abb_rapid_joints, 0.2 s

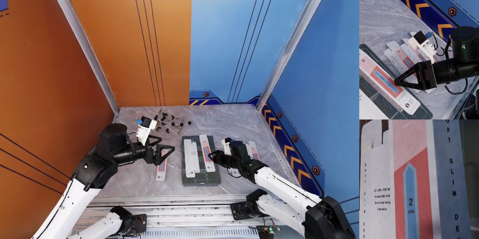R joints 20 54 23 -9 -16 47, 251 -161 107, 59 52 -62, -8 -72 -69, 41. L joints -34 55 72 -40 31 -15, 187 74 376, 37 -86 -36, -75 -50 43, 95. Camera -123 35 847, 67 -4 -74, -10 -99 -3
T_ROB_R: MoveAbsJ [19.9,53.7,23.2,-9.2,-16.5,47.3], vmax, fine, tool0;
T_ROB_R: g_MoveTo 41.0;
T_ROB_L: MoveAbsJ [-34.2,54.6,71.7,-40.5,30.7,-14.7], vmax, fine, tool0;
T_ROB_L: g_MoveTo 95.3;

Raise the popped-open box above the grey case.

T_ROB_R: MoveAbsJ [14.2,51.6,24.4,-12.4,-26.5,43.0], vmax, fine, tool0;
T_ROB_R: g_MoveTo 40.7;
